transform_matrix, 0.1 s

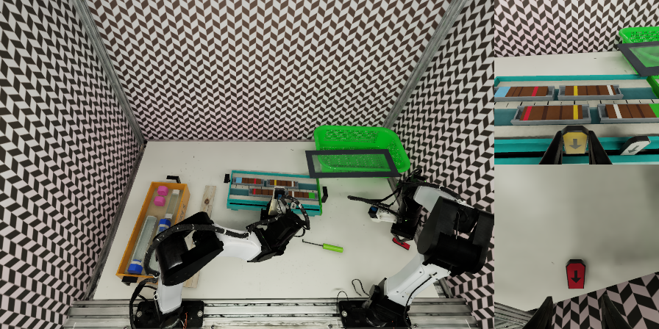R 235 -470 51, -14 -23 -96, 82 -57 2, 40. L 320 -26 140, 96 -9 -27, -10 -100 0, 21. Camera -129 80 883, 63 -1 -77, -1 -100 1
right matrix: 0.554 0.820 -0.142 0.235 0.786 -0.572 -0.235 -0.470 -0.274 0.018 -0.962 0.051; gripper: 0.040
left matrix: 0.272 -0.099 0.957 0.320 -0.029 -0.995 -0.095 -0.026 0.962 -0.002 -0.273 0.140; gripper: 0.021

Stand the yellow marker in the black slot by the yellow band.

right matrix: 0.555 0.820 -0.141 0.235 0.786 -0.572 -0.232 -0.470 -0.271 0.018 -0.962 0.050; gripper: 0.041
left matrix: 0.273 -0.103 0.956 0.320 -0.026 -0.995 -0.100 -0.027 0.962 0.002 -0.275 0.140; gripper: 0.010
